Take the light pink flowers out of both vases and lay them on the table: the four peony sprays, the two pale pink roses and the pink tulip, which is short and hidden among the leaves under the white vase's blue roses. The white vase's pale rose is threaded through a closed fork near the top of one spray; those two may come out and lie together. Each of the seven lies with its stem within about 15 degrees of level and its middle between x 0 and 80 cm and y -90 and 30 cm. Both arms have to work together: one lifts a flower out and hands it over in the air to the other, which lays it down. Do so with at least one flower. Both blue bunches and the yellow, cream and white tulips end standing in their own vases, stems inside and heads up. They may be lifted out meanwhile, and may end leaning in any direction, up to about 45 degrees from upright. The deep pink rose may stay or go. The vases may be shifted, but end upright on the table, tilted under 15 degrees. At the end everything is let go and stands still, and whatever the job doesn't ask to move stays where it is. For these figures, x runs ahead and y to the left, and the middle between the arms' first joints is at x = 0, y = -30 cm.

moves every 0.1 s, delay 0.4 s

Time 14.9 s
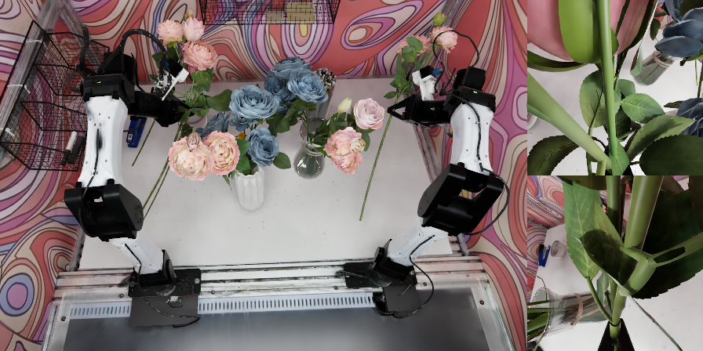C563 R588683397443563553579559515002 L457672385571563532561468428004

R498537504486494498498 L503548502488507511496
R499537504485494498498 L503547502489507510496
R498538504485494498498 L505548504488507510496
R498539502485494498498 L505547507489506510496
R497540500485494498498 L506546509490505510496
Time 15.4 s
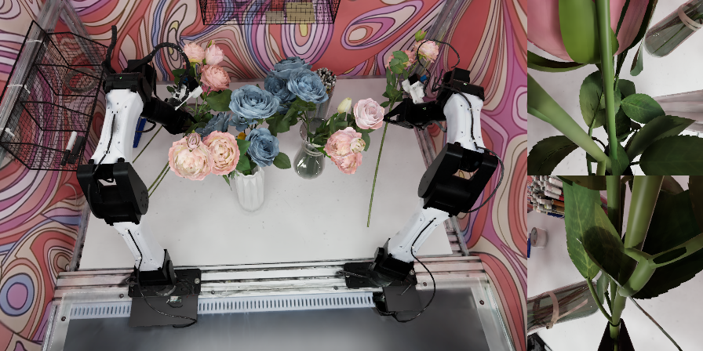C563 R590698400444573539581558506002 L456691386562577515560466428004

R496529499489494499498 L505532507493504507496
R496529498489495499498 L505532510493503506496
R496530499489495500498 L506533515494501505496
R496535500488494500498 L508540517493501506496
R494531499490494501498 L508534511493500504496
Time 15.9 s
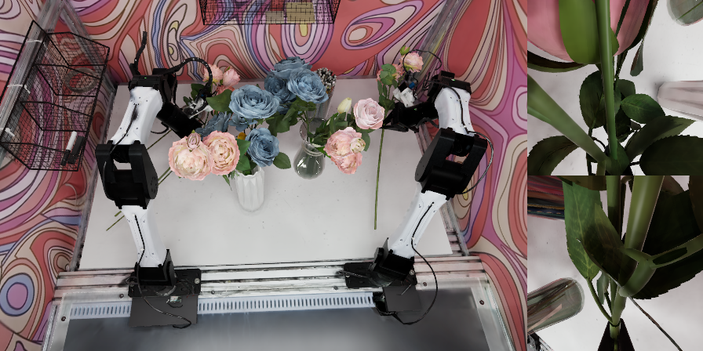C563 R593712404447581524584555499002 L457710388550587499560465428004

R493531496490495501498 L508534510493499504496
R493527495491495501498 L506529511495498503496
R493525497493495501498 L507529513496498502496
R493525497493495501498 L507529511496498501496
R492523496494496501498 L507526507496499500496
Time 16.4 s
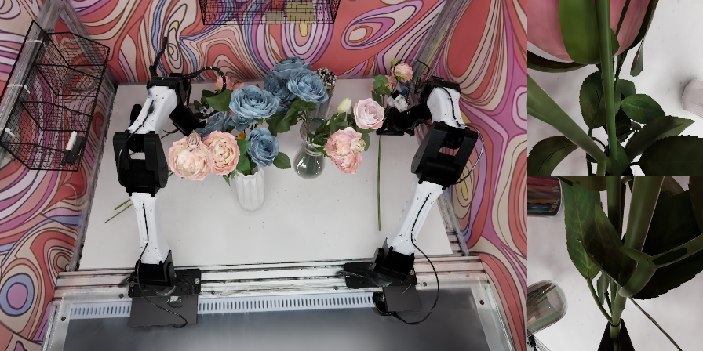C563 R594724405449585513585552495002 L458723392541591491561465429004

R492519497496496502498 L506522504497498499496
R492515497498497502498 L506518503
R491515497498497502498 L506516502498498498496
R491517495497497503498 L506518498497499498496
R491517495496497503498 L506521496496499498496
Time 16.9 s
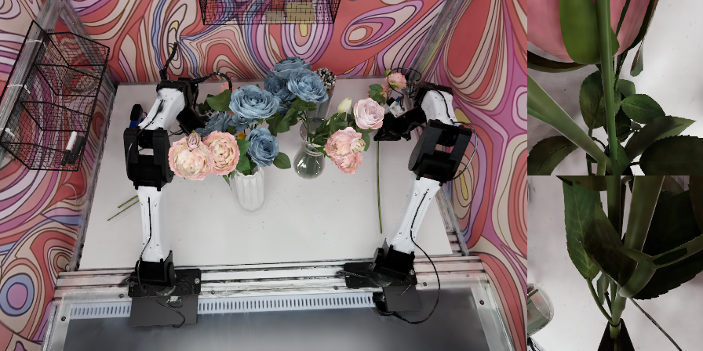C563 R595732405450587507586550493002 L458732396537592488562466430004

R490518494496497503498 L506523495495499498496
R490518493496497503498 L506521496495499498496
R490515493496497503498 L506518495495499498496
R490512493496497503498 L506515494495499498496
R490511494496497503498 L506512495496499498496
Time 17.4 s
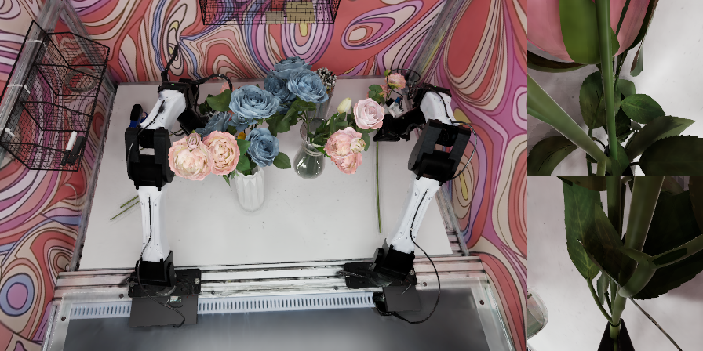C563 R595734406451587509587549494002 L458735398537592490563468429004

R490511494496497503498 L506512495496499498496
R490511494496497503498 L506511495496499498496
R491509494496497503498 L506510496496499498496
R493505495498498503498 L505507497497499498496
R496500497 L504502499498499497496
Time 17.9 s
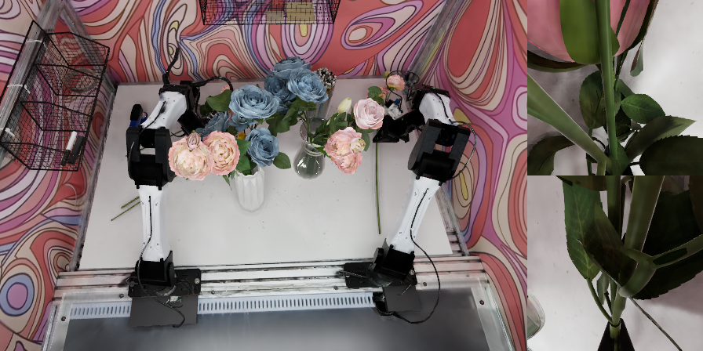C563 R595736406451587508587549494002 L458737398536593489563467429004

R498498499 L503498500
R498497500 L503497500
R499497500 L503497500
R499498500 L502498501
R500498500 L501498501
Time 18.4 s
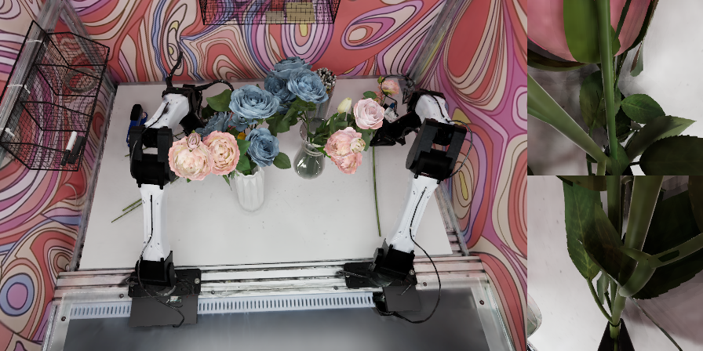C563 R593739404450586504586550494002 L459740396536592486563465431004

hold
hold
hold
hold
hold
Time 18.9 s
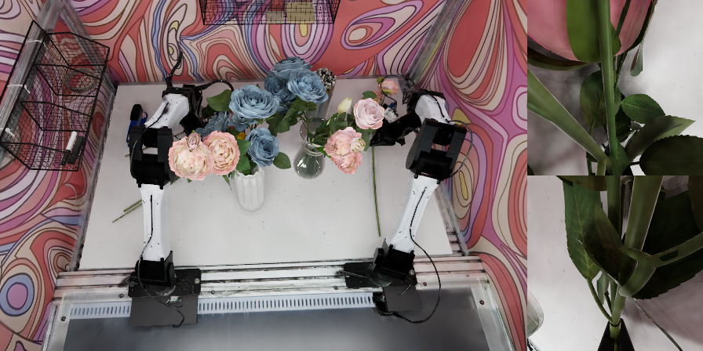C563 R593739404449586504585552495002 L460740396538591486563463432004

R501499500500500499526 L499499502501500501524
R501499500500500499526 L499499501501500501524
R500499500500500499518 L498500501501500501518
L497501500
L497501499
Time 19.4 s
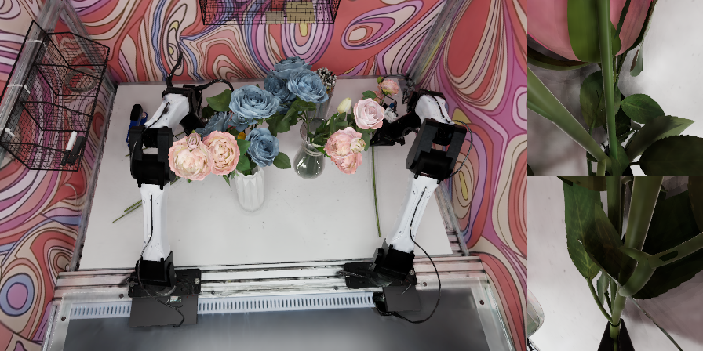C563 R593739404448586504585552495006 L461740396539591486563462432006

L498500499
R507490499 L493491500
R512481499 L489482501
R518463498503500500500 L486466500502499501500
R522449499507499500500 L482456497504498500500
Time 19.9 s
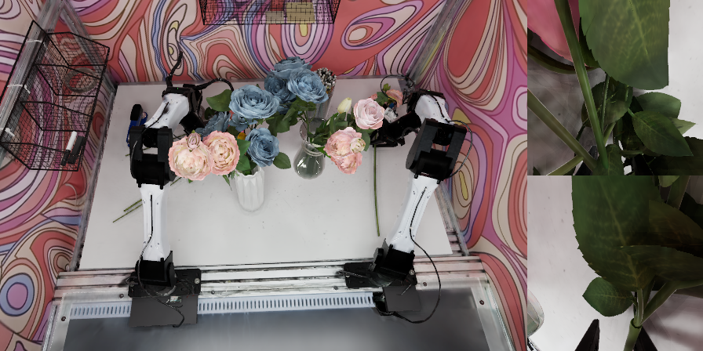C563 R593739404448586504585552495027 L461740397540591487562462431026

R510448495514499501500 L486459482508496497500
R495448494520498503500 L493459473514494494500
R481450494526497504500 L502467464519493492500
R478454502531496504500 L508474472525491489500
R478460505533497503500 L509482478528490488495
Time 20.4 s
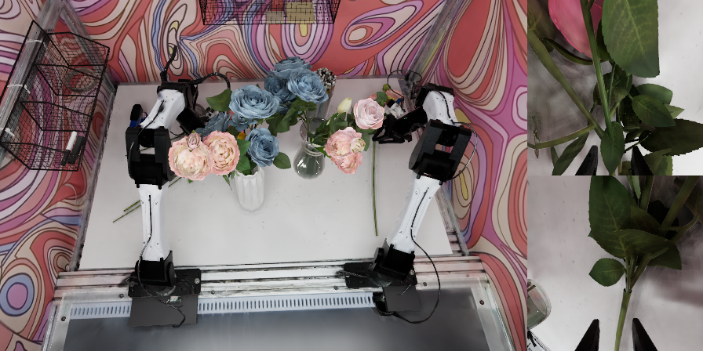C563 R597732404448585506585552495027 L458734397540591489564463432026

R479463508533497503500 L509485481528489488495
R478462508534497503500 L509484484529489488495
R479460509535497503500 L509481486530489487500
R479459507535497503500 L510478487530489487500
R479458506535497503500 L511475488530489487500
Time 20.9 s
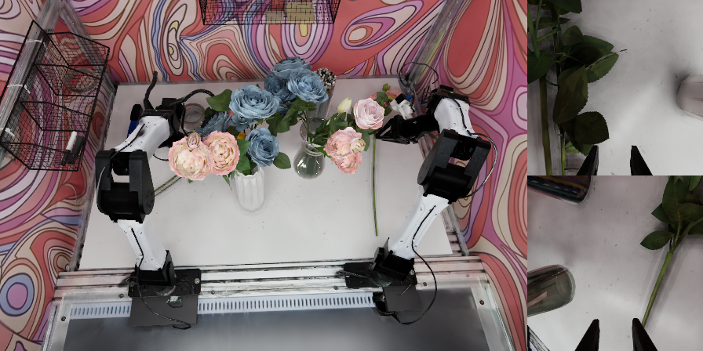C563 R592717396444579526582556508027 L458726377547588507567469432024

R480456506535497503500 L512472490530489487500
R480455504535497503500 L514470490529490487500
R481454502535496504500 L514467492529491487500
R481453500534496504500 L513465494528490487500
R481452498534495503500 L511463496528490487500
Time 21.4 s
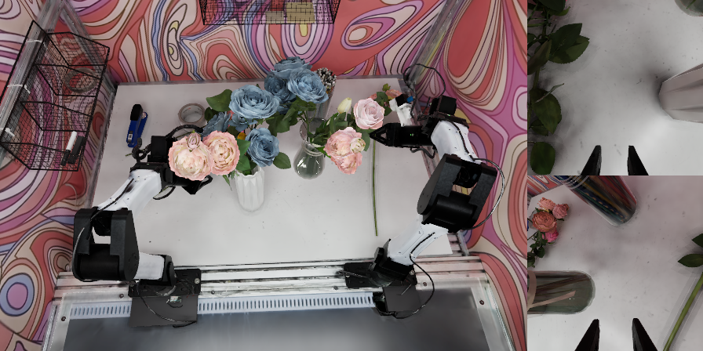C563 R583706392440563549579553529027 L460724364553575538573481435021

R481450496535495503500 L510461496527489487500
R482448493535495502500 L509457497527490486500
R482447490535494502500 L508454497526490485500
R483445487535494501500 L506452497526490484500
R483445483535494501500 L506450496525490483500
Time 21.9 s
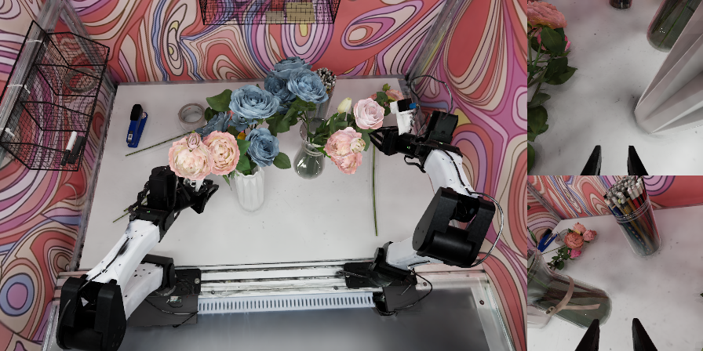C563 R576696387435540565576545548027 L467716355559552562576490436021

R483445479534494500500 L505448494525490482500
R482444476534493499500 L503444493525490481500
R482443473535493499500 L501443491524490481500
R482444470535494499500 L498440489524490480500
R482446467534494499500 L496437486523490478500
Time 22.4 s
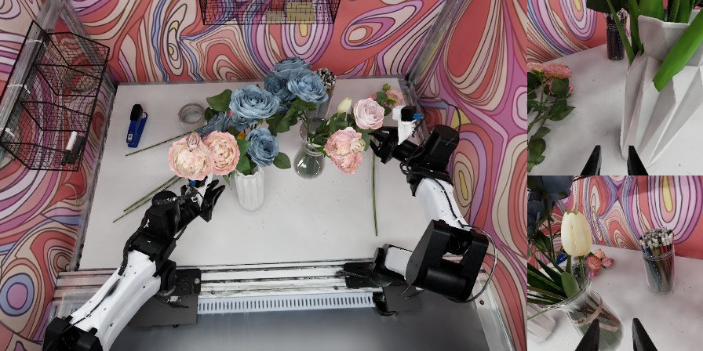C563 R570683380431514571571528564027 L473702350562523575577497437021

R481445465534495499500 L493436484523490477500
R481445463535495500500 L491434483522490477500
R481446462534495501500 L489433482523489476500
R488459472526497501500 L486449490517489481500
R494470482518499502500 L483466497511490486500
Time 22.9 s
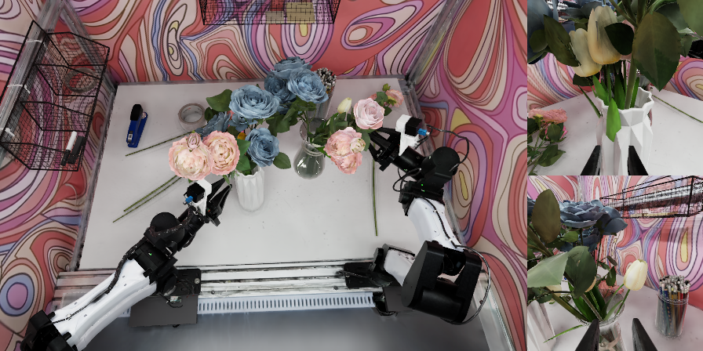C563 R564669370425489565565505576027 L480684342564491577577499436021

R499480491510501502500 L478477502507490490500
R501487496506502503500 L482484502505493492500
R501490499504502503500 L486489501504495494500
R502490499503502503500 L489492501503496495500
R502492500503502503500 L492495500502497496500
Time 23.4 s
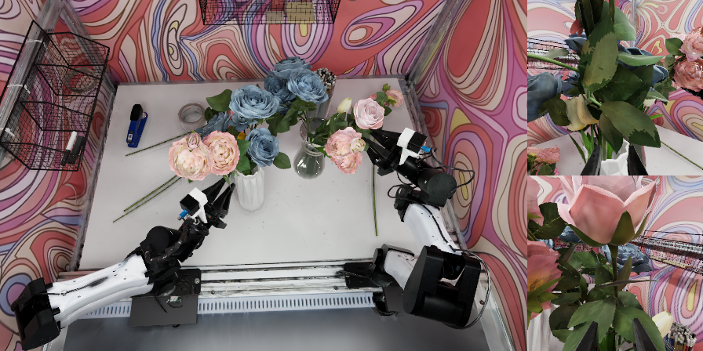C563 R558657360420473554559481578027 L481668336558467575579497438021

R502494501502502502500 L494497500501498498500
R501496501 L497498500
hold
L501502500
L502503500
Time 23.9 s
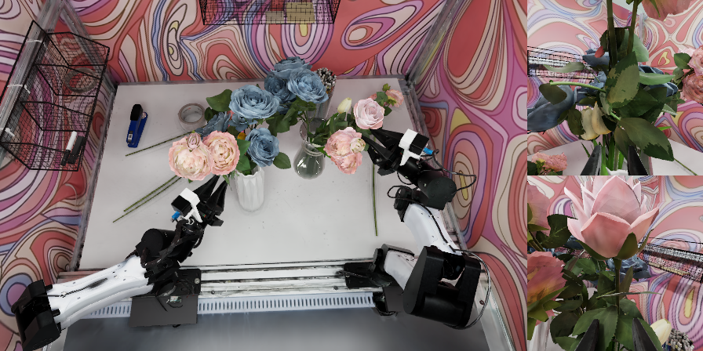C563 R558654359421469554560479577027 L478665336552461576581495442021

L502503500
L502503500
L502503500
L502502500
L502502500
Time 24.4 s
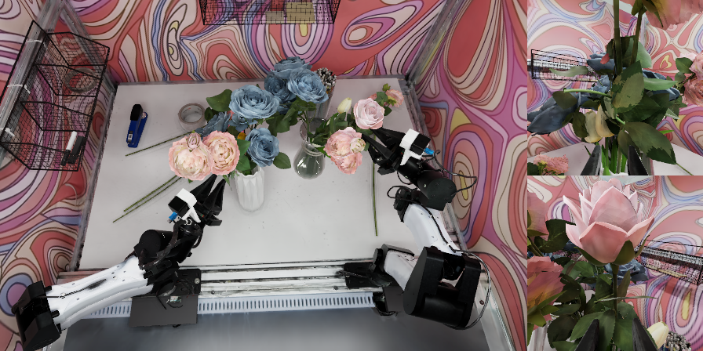C563 R558654359422468554562479576027 L477664336551460576582494443021

hold
hold
hold
R495498502 L503495503
R491496505 L507491506
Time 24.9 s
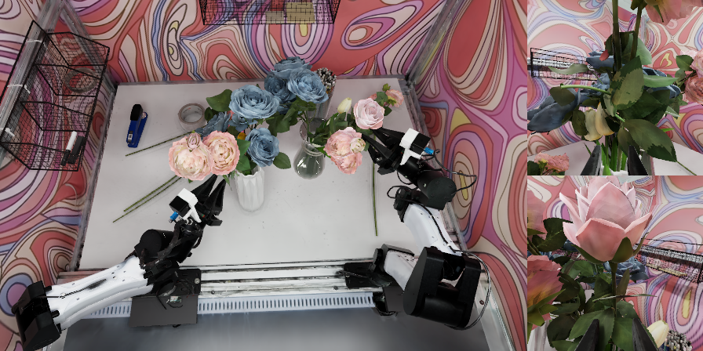C563 R558654359422468555562480576027 L477665336551461577582495443021

R486493510501499500500 L511485511
R485491515 L513474513502501497500
R485492518 L511468513504502494500
R486495520499503500500 L511467512504503492500
R491497519498504500500 L508470508504503492500
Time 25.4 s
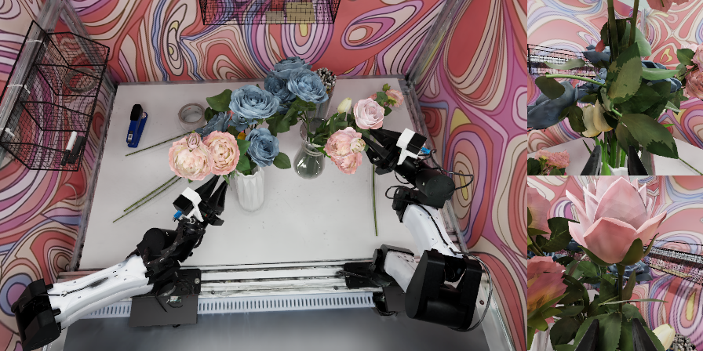C563 R556654359421469553560479577027 L479667338552464578582497443021

R494499518498504500500 L507471505504504492500
R499501514498504500500 L503474500504504492500
R501501510499503500500 L500477498504503492500
R502501507 L499480497504503493500
R501499505 L499482497503502493500
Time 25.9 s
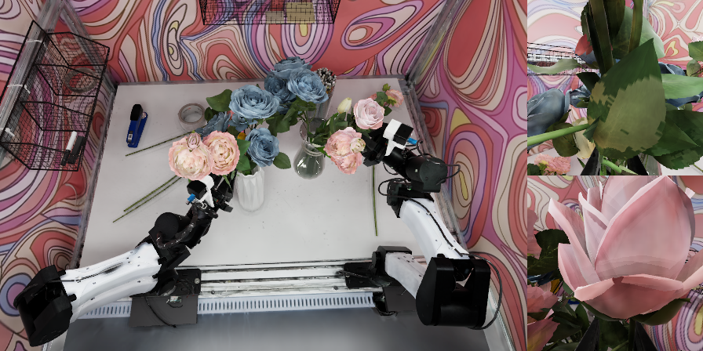C563 R548650363420468550558477578027 L484664345552467579583499445021

R501499504500501500473 L499483498503502494479
R501499504500500500473 L499484498503502494479
R501499503500500500490 L499485498502502495493
L499487498502501495500
L499488497502501496500
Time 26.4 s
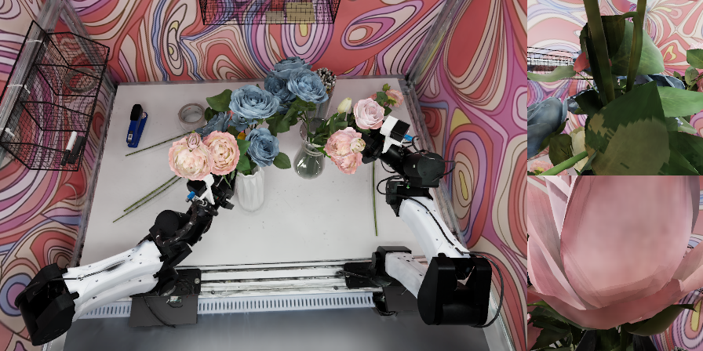C563 R548650365421469553560478577019 L484661345552465578583498444014

L499493498502501498500
R502492498 L497486498
R503485495 L495480497
R505472492 L492468497
R507463487 L490463497
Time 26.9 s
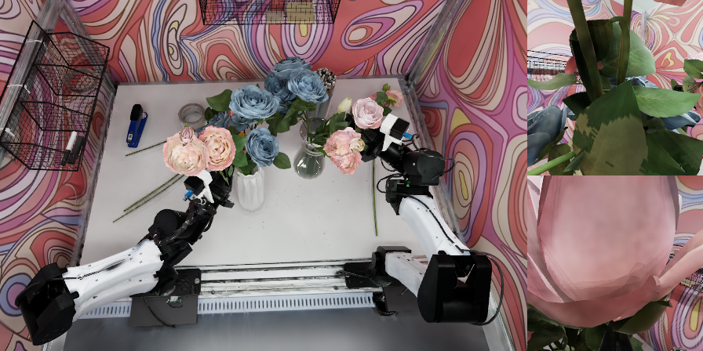C563 R548650366421469553560478577001 L485659345552462577582496442004

R507459485 L492465499497499504496
R507460485 L496473501494499507496
R507460486497499500500 L499479503492500510496
R508460486496499500500 L499482505491500511496
R509458486496499500500 L496477504492500511497
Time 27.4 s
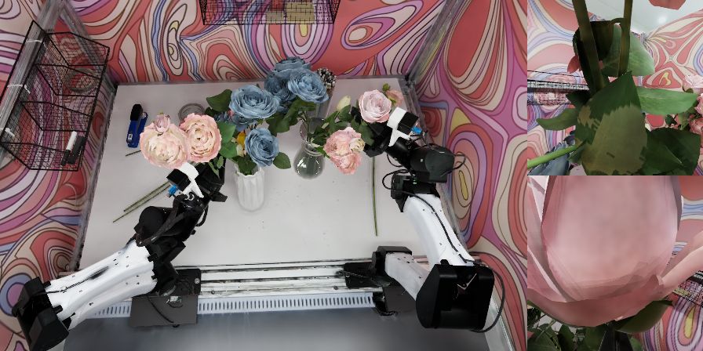C563 R550641364422468553561476576001 L480641342549453573581493441004

R509457485496499500500 L496474503492500511496
R509456485496498500500 L497472502492500511497
R509456485496498500500 L498473504492500511497
R509456486496498500499 L501476506491500511497
R510456487496499500499 L501477508491500511497
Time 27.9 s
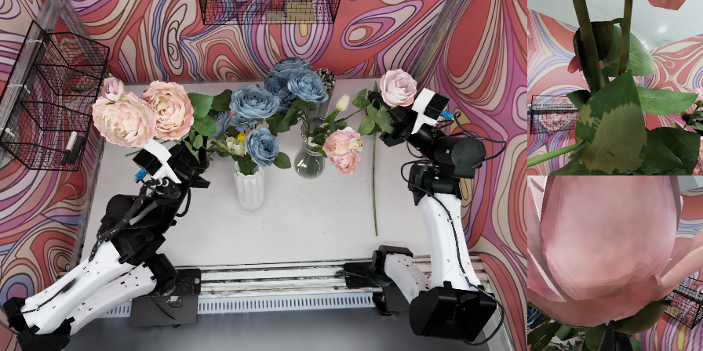C563 R553622359422467553561476576001 L474618339548451573581492442004

R509457487495498500499 L501476507490500511497
R508458487493497501499 L500475508490500511497
R508459487492497502499 L500475508490500511497
R508459487492497502499 L500476509490500510497
R505475491493497502499 L507497511489501510497
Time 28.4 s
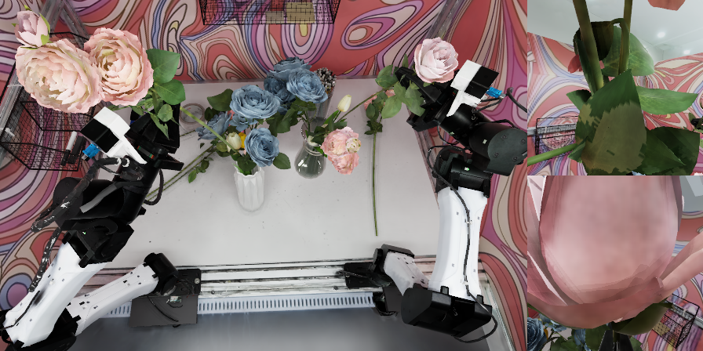C563 R558600353422466553562473574001 L467593336548449572581493442004

R501490495493496502499 L513517514488502510497
R499503498493496502499 L517533517488502511497
R500505501494498502499 L515532518489501510497
R500504502495498502499 L512527516491500508497
R500504502495499501499 L512525515492500507497
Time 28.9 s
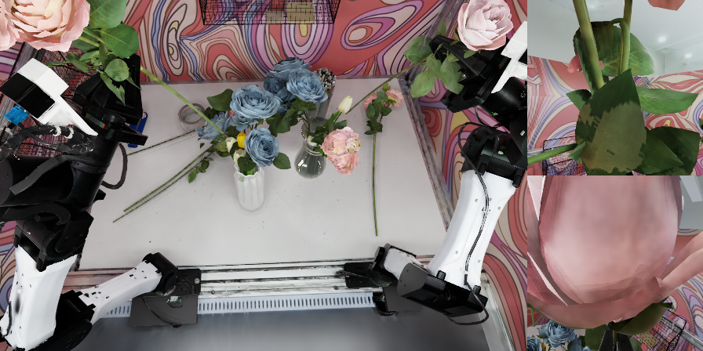C563 R562582349422466553562472573001 L461572332547448572582494442004

R501504502496499501499 L510522514493499505497
R501503502496500501499 L508517511494499504497
R501502501 L504509507497499502497
R501502501 L499501502
L496497498
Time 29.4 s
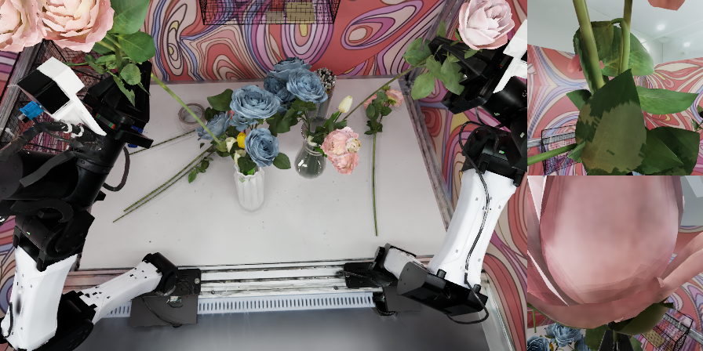C563 R562583348421468552560475576001 L464577334551456574581496441004

L496496497
L497496497
L496496497
L497496497
L497496497
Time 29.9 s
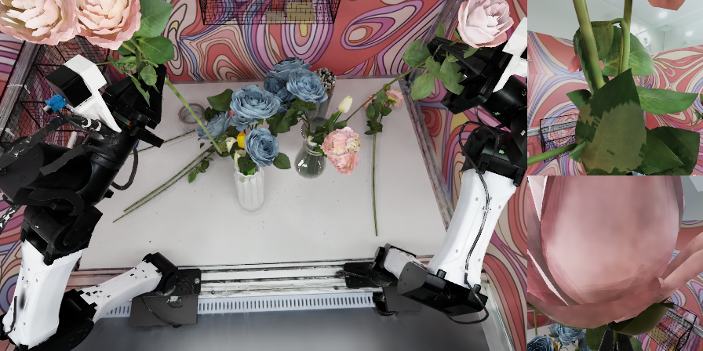C563 R562583349421469553560478577001 L466581338553462576581495441004

L499497497
L499497499
L500498499
hold
hold
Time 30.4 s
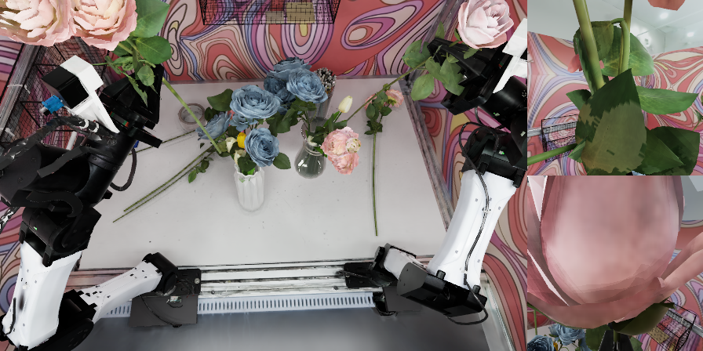C563 R562583349421469553560478577001 L466581337552461576581495442004

hold
hold
R505494497497500498499 L500509505497499503497
R510488493493501496499 L500518510494499505497
R515497502491502497499 L500528514491499507497
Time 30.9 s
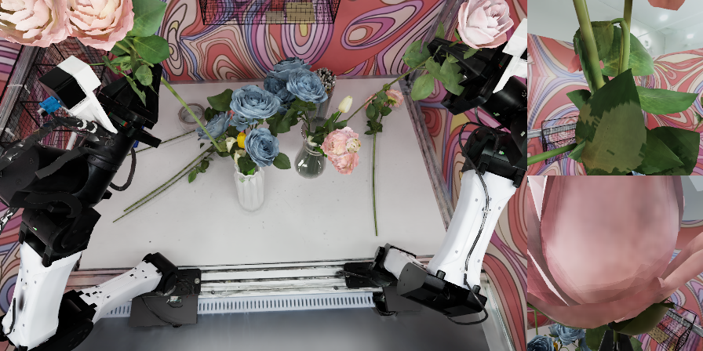C563 R562583349421469553560478577001 L465580337552460576581495442004

R513510511489503499499 L502536516488500508497
R516526525486503503499 L504540515486502509497
R512521521489503503499 L505530509489503506497
R512524522491504502499 L504531509489503506497
R513527523492505502499 L504533510488503507497
R515533527491507502499 L501538513487502508497
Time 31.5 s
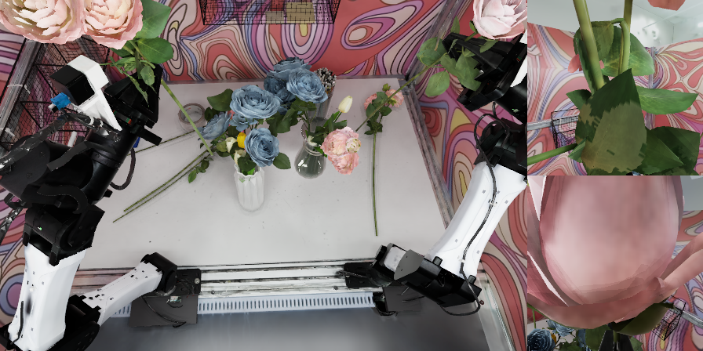C563 R567583351423475559564483575001 L464586341550467580584496446004

R512525522493506501499 L502532510488503506497
R512526523493507501499 L503534511488503506497
R512528524493508501499 L503535511487503507497
R514534527492509501499 L502539514486503508497
R511527522494507500499 L502533512488503506497
